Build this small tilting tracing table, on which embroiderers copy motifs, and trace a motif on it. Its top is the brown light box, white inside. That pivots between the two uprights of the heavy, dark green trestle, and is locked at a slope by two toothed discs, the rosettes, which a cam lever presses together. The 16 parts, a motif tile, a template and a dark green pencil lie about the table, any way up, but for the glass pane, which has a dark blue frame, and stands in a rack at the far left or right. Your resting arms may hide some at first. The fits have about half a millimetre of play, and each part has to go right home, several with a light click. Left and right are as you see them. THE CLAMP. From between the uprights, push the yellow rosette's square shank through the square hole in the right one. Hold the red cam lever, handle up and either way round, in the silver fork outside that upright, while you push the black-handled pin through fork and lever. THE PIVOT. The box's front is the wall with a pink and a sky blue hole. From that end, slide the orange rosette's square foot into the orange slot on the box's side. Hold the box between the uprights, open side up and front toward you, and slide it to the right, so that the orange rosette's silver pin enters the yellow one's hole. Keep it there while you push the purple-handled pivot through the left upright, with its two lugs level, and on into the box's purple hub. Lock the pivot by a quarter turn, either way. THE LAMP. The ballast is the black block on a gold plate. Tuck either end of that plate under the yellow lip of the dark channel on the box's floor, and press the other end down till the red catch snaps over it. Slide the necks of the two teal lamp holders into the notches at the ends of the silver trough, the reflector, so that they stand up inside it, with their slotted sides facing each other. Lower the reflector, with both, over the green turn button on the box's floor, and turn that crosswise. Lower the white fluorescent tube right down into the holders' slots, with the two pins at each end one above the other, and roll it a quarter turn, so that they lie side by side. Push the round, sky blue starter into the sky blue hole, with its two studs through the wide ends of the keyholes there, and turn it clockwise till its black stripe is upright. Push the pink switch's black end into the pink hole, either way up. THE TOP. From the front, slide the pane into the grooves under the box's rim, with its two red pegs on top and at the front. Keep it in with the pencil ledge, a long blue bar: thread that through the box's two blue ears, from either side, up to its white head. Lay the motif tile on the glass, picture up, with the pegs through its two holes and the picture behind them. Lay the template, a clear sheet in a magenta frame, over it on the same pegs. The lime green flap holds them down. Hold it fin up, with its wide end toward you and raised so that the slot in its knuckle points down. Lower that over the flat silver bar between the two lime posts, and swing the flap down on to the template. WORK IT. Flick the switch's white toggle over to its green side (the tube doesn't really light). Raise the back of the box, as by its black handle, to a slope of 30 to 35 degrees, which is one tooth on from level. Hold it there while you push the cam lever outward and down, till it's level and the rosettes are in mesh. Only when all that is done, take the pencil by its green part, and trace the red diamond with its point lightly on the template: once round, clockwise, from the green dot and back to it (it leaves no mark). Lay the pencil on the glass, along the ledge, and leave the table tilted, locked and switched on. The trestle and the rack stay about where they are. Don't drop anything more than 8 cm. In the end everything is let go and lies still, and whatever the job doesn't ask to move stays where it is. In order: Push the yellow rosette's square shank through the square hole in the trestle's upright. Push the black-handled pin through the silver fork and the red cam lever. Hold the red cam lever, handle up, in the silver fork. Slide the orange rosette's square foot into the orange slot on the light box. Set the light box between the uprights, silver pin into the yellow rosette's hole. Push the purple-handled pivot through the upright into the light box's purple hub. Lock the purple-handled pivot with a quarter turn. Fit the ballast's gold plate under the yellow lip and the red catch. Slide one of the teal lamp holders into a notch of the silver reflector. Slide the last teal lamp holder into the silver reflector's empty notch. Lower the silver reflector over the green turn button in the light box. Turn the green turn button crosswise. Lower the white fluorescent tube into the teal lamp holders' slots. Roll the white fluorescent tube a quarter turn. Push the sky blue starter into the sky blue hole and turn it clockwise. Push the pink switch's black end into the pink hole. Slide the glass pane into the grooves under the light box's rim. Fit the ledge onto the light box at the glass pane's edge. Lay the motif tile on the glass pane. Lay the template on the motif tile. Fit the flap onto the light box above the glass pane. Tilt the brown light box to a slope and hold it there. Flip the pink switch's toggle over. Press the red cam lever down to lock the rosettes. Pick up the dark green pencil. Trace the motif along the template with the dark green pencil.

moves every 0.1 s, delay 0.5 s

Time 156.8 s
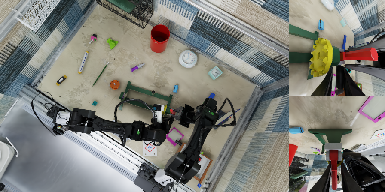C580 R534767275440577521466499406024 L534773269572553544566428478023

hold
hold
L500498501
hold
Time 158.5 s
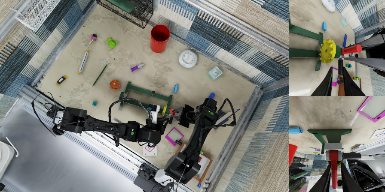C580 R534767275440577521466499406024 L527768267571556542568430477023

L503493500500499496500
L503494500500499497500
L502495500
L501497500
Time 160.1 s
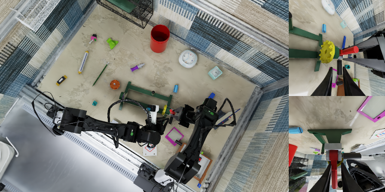C580 R534767275440577521466499406024 L527767268572554545567429478023

L475501537507509520500
L476507535506510522500
L476508532506512522500
L476506531505513522500
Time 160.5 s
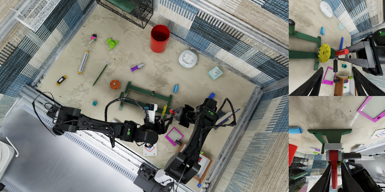C580 R534767275440577521466499406024 L524759269573552544565428476072

L477502532505514521500
L483501522503512516500
L482498521503513515500
L478498521502515516500
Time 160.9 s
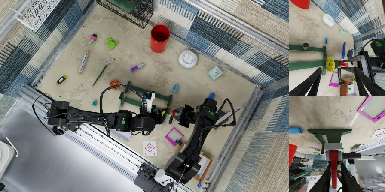C580 R534767275440577521466499406024 L517753283568559545573439469076

L474497527502516518500
L480498522502512514500
L477500518502514514500
L473505515501516515500
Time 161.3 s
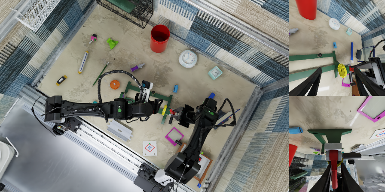C580 R534767275440577521466499406024 L511751293562566542578452461076

L469505518501517517500
L463507523501517517500
L460510520501518518500
L463511514500518517500
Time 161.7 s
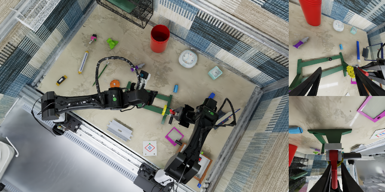C580 R534767275440577521466499406024 L504748303557572539580463453076

L460517510500519518500
L458524507499520519500
L458527505498520518500
L458528503498520518500
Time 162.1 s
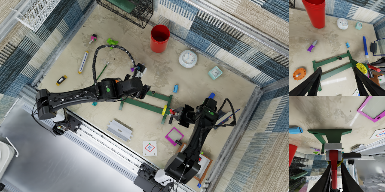C580 R534767275440577521466499406024 L496747310552578535578473444076

L458529501498521517500
L460528499497520516500
L460530497496520515500
L460531495495520514500
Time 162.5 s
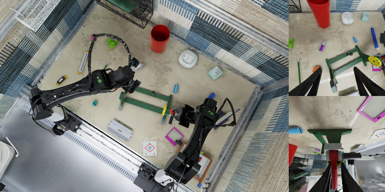C580 R534767275440577521466499406024 L482749317544584530572487432076

L461532493495520514500
L463536492494520512500
L466539491494520511500
L469541490493519510500
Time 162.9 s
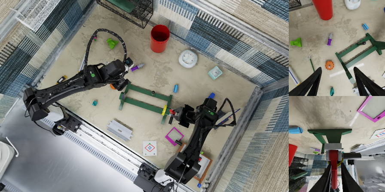C580 R534767275440577521466499406024 L471754320537589526563496423076

L479531492494516507500
L491528494495512503500
L498526495496509501500
L500528495495507500500
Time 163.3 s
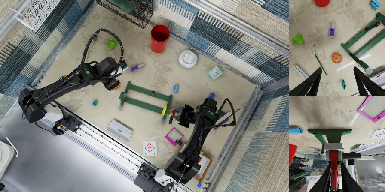C580 R534767275440577521466499406024 L458763320528594518549503413076

L501527495495505500500
L501525496495504500500
L501525496495504501500
L500524496494503501500
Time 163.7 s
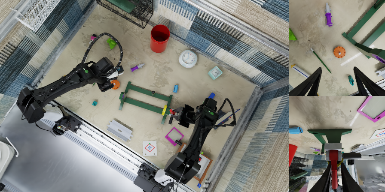C580 R534767275440577521466499406024 L452770319523596513539504408076

L500525495494503502500
L499526495493502502500
L498526494493502502500
L498523494493502502500
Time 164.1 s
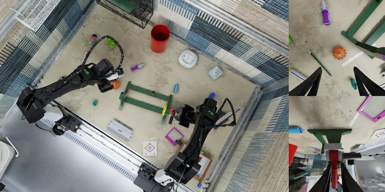C580 R534767275440577521466499406024 L452775319524596513535504406076

L498520493493502502500
L499517494494502502500
L498517493493501502500
L497517493493501503500
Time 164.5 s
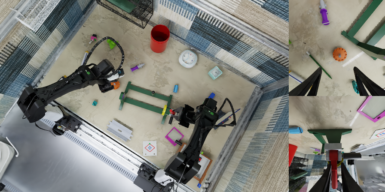C580 R534767275440577521466499406024 L452777320525596513534504406076

L497517492493501503500
L497515493494501502500
L498508495496501501500
L500502498
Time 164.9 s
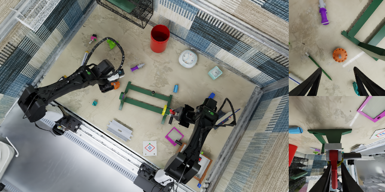C580 R534767275440577521466499406024 L453778320525596513533504406076

hold
hold
hold
hold
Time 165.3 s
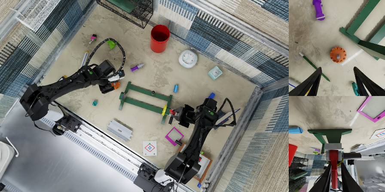C580 R534767275440577521466499406024 L452782318523597508533500405076

hold
hold
hold
L503510502
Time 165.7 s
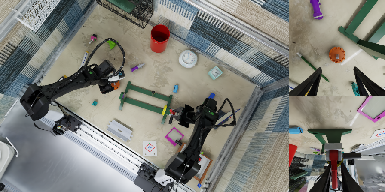C580 R534767275440577521466499406024 L452783318523597507532499405076

L506518503
L507523504501501500500
L506523502
L506518502
L506514502
L505509501
L503509500
L503509500
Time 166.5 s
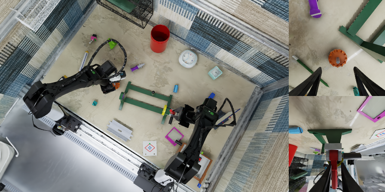C580 R534767275440577521466499406024 L453788319522597506532498405076

L501509499
L501510499
L501510498
L502510498
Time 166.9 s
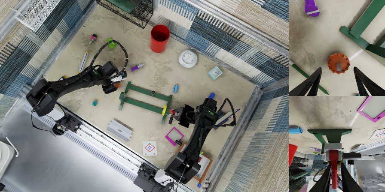C580 R534767275440577521466499406024 L454792320523597507532499405076

L500508498
L500505498
L500503498
L499503498
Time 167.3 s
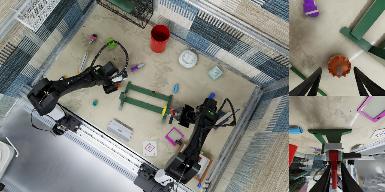C580 R534767275440577521466499406024 L455794320524597507532499405076

L499503497
L499503497
L499502498
L499502499
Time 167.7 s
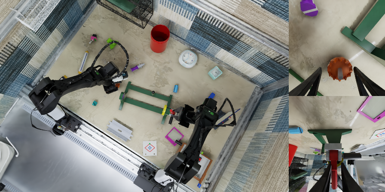C580 R534767275440577521466499406024 L455795321524597507532499405076

hold
L499501500500500501460
L499500500500500501460
L500500500500500500460
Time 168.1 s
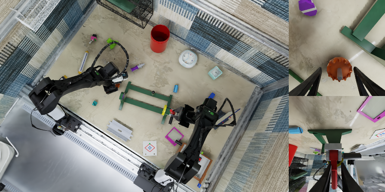C580 R534767275440577521466499406024 L455795320524597507532499405076

L500500500500500500460
L500500500500500500460
L500500500500500500460
hold
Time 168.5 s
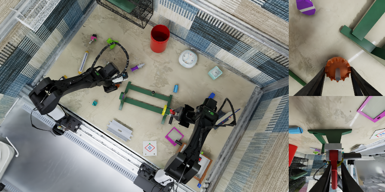C580 R534767275440577521466499406024 L455796320523597507531499405057

hold
hold
hold
R502499500500500500540
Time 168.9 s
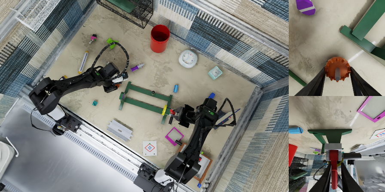C580 R534768275440577521466499406024 L455796320523597507531499405056

R503497499500500500540
R504495500501500500540
R504494501502500500527
R503495500503500499517
R504498499504500499500
R504500497506501499500
R504501494507502499500
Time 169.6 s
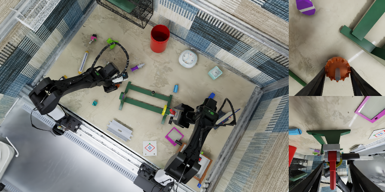C580 R534768274440578519466497406068 L455796320523597507531499405056

R503500495507502498500
R504495498510502497500
R504492500512502496500
R504494499511502496500
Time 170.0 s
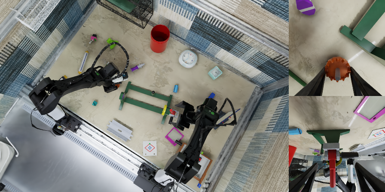C580 R535768274440578519466496406090 L455796320523597507531499405056

R504494500511502497500
R504495501511501497500
R503494502510501497500
R502492504509501498500
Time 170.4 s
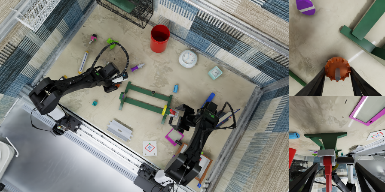C580 R535770271440578520464496407090 L455796320523597507531499405056

R501491505509500498500
R501491505508500499500
R501491505508500499500
R501491505508500499500
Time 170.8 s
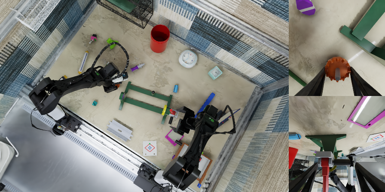C580 R536771268442578523462499407090 L455796320523597507531499405056

R501492504507500499500
R500494503505500500500
R500498502
hold
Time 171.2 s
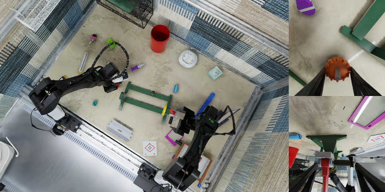C580 R536771269443578524462501407090 L455796320523597507531499405056

hold
hold
hold
hold
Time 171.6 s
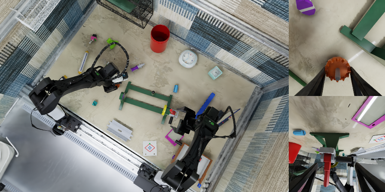C580 R536769270444577529462507408090 L455796320523597507531499405056

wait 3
L500490501
L500479501
L507467505500500494490
L516455511501500488490
L519455511501500485490
L522451514501500482490
L522450514501501480490
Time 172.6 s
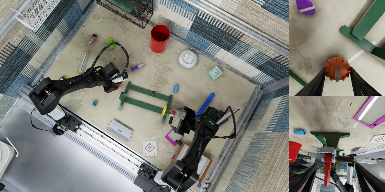C580 R536769270443577530462508408090 L455796320522597506531499405056

L519457511501501482490
L521452512502503480490
L523446514503504478490
L522450514504503480490
